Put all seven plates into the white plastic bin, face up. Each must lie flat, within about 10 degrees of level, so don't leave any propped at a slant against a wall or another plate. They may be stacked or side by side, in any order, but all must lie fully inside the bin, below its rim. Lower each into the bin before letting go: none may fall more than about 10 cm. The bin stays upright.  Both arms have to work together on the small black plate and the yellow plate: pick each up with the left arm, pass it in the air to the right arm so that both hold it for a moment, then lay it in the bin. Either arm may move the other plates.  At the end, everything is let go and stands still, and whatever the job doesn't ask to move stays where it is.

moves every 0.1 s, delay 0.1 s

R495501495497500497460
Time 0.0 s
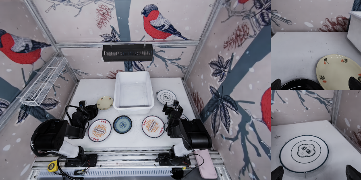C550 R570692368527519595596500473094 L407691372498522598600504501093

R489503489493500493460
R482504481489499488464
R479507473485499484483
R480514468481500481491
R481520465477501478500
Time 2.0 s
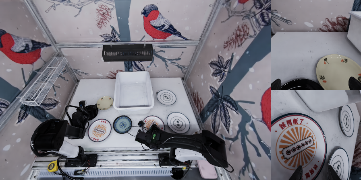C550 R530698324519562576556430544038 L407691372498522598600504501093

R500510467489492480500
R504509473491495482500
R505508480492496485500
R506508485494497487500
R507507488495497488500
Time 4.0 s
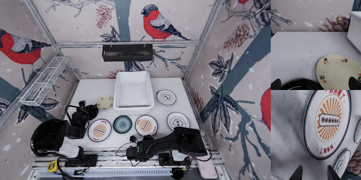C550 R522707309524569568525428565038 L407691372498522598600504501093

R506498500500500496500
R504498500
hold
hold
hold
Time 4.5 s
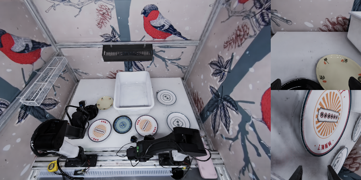C550 R524706309527568568522427565038 L407691372498522598600504501093

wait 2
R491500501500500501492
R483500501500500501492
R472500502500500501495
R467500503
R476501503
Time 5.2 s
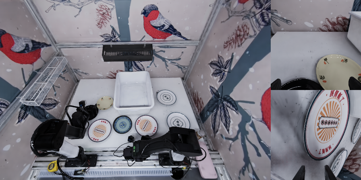C550 R518706309526569568522427565030 L407691372498522598600504501093

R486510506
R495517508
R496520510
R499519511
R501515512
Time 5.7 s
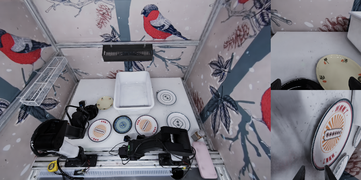C550 R512710311527569567522428566030 L407691372498522598600504501093

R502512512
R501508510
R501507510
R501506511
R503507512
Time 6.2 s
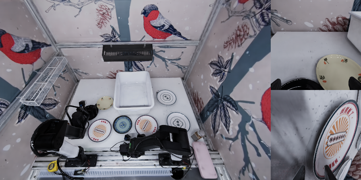C550 R513713313526570566522429567030 L407691372498522598600504501093

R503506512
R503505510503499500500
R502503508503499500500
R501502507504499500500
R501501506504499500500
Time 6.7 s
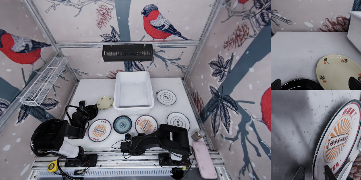C550 R513715315526571566522429567030 L407691372498522598600504501093

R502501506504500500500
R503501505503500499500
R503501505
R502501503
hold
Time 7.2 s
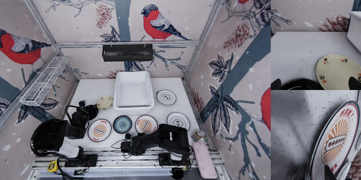C550 R514715317526569568522427565030 L407691372498522598600504501093

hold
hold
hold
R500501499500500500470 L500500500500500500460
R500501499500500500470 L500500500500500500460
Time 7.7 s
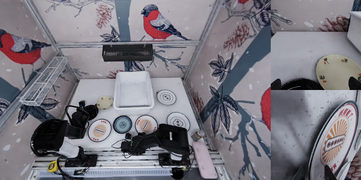C550 R514715317526568568522427565021 L407691372498522598600504501084

R500500499500500500489 L500500500500500500463
R500502497497500501494 L500500500500500500484
R500502496497500501494 L500500500500500500491
R500502496497500501494
R500502496
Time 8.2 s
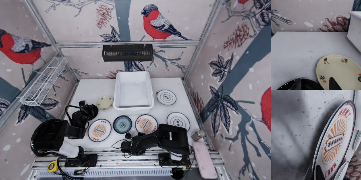C550 R514715318526567570521425563006 L407691372498522598600504501038

R500502497
R500494495 L502500498499499502500
R500486493 L503500495498498504500
R500474491 L505500491496496507500
R500465489 L504500487495495509500
R498459486 L503503485492493511500
R499455484500499500496 L502508483490492513500
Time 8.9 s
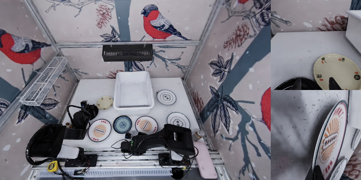C550 R513708314525571566522430568005 L411689369496523597600509502038

R499452483504494499496 L501511482488492514500
R499451480506490498496 L499514481487491514500
R496453478508485498496 L498514480486491514500
R494453479509483498496 L498513480486491515500
R492451484512481499496 L498510481486491515500
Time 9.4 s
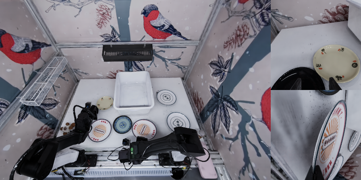C550 R511697303516573566513432572004 L415689364489532594598521505038

R490447490515480500496 L498507483487491515500
R488442500519480501496 L498504483488492515500
R487437510523479501496 L498503482488492515500
R486434523525481502496 L498503481488492514500
R486434530526482503496 L498502481488492514500
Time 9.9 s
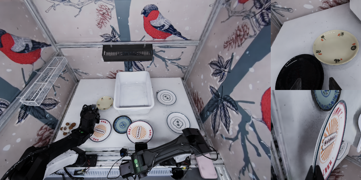C550 R507683296497568573494427568004 L420691357479543588592539503038

R486437538524484504496 L498502480488492514500
R486440544523487504496 L497502478488492514500
R485446549520490505496 L497502478489493514500
R484451551518492504496 L496502477489493514500
R485458552515495503496 L496503477488493514500
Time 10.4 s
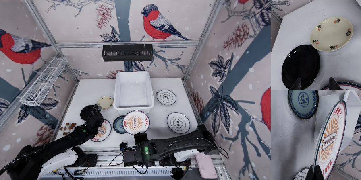C550 R505670309485561578486421559004 L425692350472551582586551498038

R486463552513497502496 L497503476488494514500
R486468551510498502496 L497502476488494514500
R486471549508498503496 L496502475489495515500
R486472548506498505496 L496502475489495515500
R485472549505498506496 L496501475490496516500
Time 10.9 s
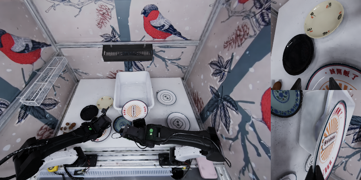C550 R504667327487560579482420558004 L430694343466559573580559489038

R484472550505498506496 L497500476490496515500
R482471551505498507496 L497499476491496515500
R481471552506498508496 L497498477491496515500
R482470552506498508496 L498498477491496515500
R483471554507498508496 L498498477490496514500
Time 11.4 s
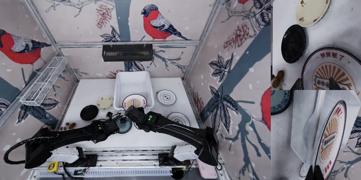C550 R504668344487566574479425563004 L436696336459563566572567480038

R483471554507498508496 L499499477490497513500
R484473555508498508496 L499500476489497513500
R484473556508498508496 L500501476489497513500
R485474557508498508496 L500501477489497513500
R486475557508498508496 L500501477489497513500
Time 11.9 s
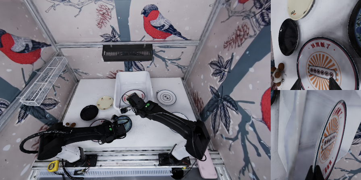C550 R502671359486571569477430567004 L443697330455567559567569474038

R486476557509498508496 L499502477489497513500
R487477557509498507496 L499502477489497514500
R487479558510498507496 L498503478489497514500
R488479559510498507496 L498503478489497514500
R490475546511499507496 L493500483491497512500
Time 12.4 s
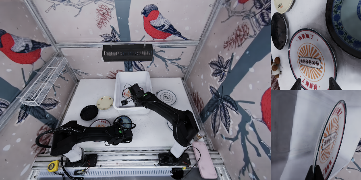C550 R501677377484575564476434571004 L450702323449570550563570465038

R490474543511499506496 L491500484492497512500
R490473540512499506496 L490499486493498513500
R490474543512500506496 L491500486493498513500
R493474537512501505496 L489498488494499512500
R494474534511501505496 L487497490495499512500
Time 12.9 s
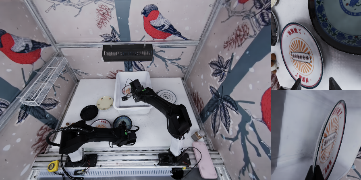C550 R500680386481576562474435572004 L453705320447572544561569461038

R493472533512501505496 L487496491495499512500
R493471533512501506496 L487497491495499512500
R495473531512502505496 L487496492496499512500
R495473530512502505496 L486495492496499511500
R494472530512502505496 L487495492496499511500
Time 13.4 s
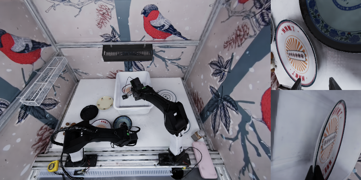C550 R500682390480577561474436572004 L454707319445573541560569459038

R494471531512502505496 L486495492496499511500
R495471530512502505496 L487495493497500512500
R496471527512502505496 L486493494497500512500
R496470524512502504496 L485492494498500511500
R496470522512503504496 L484491495498500511500
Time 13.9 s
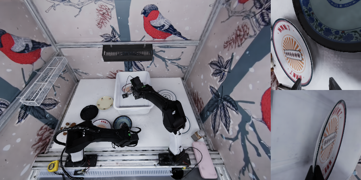C550 R500683393479577560473436572004 L455709318444573540560568458038

R495469522512503504496 L483490495498500511500
R496470521512503504496 L483490495498500511500
R496470521512503504496 L484491496498500510500
R497473518511503504496 L487492497499499509500
R499480514509502503496 L490494498499499507500
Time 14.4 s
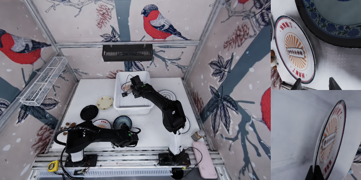C550 R498678396477573564475432569004 L453707317441570539556571457038

R500487510506502502496 L493495498500500505500
R501492505504502501496 L495496499
R501495503 L497498500
R501497501
R500498499
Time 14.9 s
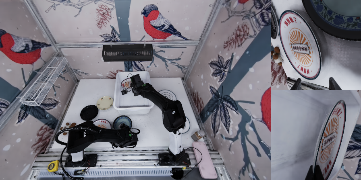C550 R498676399478569569477428565004 L451706316437568538553573457038

hold
hold
hold
hold
hold
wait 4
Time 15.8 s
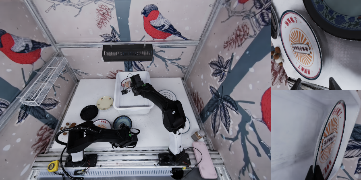C550 R498676399478569569477428565004 L451706317437567539552574457038

hold
R500507502500498500496 L500503500500500499492
R499514506 L500505501500500499492
R498524511501496500496 L499509501500500499495
R498532516502495500496 L499511502
R496545518501494500496 L497514503
R494555518500493500496 L496516504
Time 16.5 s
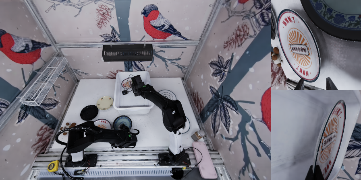C550 R499680401477567571478426563004 L450709317438568539553573457031

R493560515500494500496 L495515506
R492555512500494500496 L495513507
R492541509501495501496 L496511506
R492531509502495501496 L497509505
R494527507501496501496 L498508505
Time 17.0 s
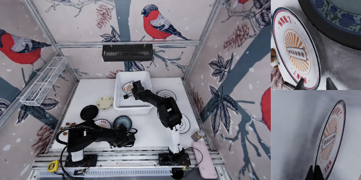C550 R499697404475567570475426563004 L447712318438568539554573458031

R495524506500496501496 L499506504
R497528503499497500496 L498505504
R498530501498497499496 L498505503
R498531501498497499496 L498504503
R498529501498497499496 L499504502
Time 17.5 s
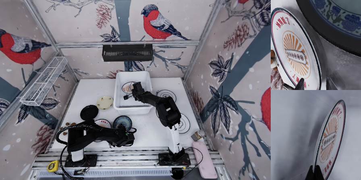C550 R498700405473565571476424561004 L446714319438568539553573458031

R498528501498497499496 L499503503
R498527501498497499496 L499503502
R498527501498497499496 L498503503
R498527500497497499496 L499503502
R499525499497497499496 L500503502
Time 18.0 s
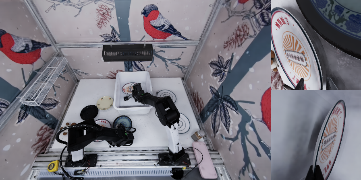C550 R498703406473565571476424560004 L445715320438568539553573458031

R499522499497497499496 L501502502
R499521499497498499496 L501501502
R499520500497498499496 L501501501
R499520500497498499496
R499518499497498499496
